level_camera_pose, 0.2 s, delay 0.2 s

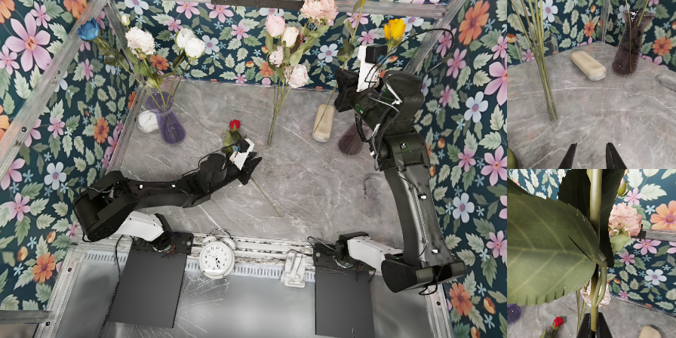R 215 467 505, -38 10 92, 93 8 37, 4. L 17 771 446, 75 23 62, 65 -6 -75, 24. Camera 946, 1 89 46, 100 -1 0
R554617376462510592593508537004 L504693362575523562565494425024

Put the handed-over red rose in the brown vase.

R572612378485514598599509514000 L504698361560540569579482442024
